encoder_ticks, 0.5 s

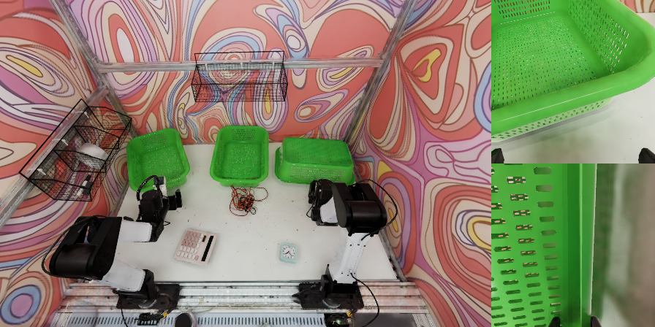R joints -2 112 32 53 6 93, 436 -342 37, 89 -14 -44, -43 7 -90, 19. L joints -3 88 20 44 -9 1, 376 313 83, 90 12 -42, 10 -99 -8, 91. Camera -122 -52 853, 65 3 -76, 0 -100 -3
2025,3319,2416,2649,2114,3101,19,2017,3055,2272,2543,1942,2062,91

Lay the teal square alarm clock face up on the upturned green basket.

2035,3084,2288,2494,2036,2972,32,2017,3055,2272,2543,1942,2062,91
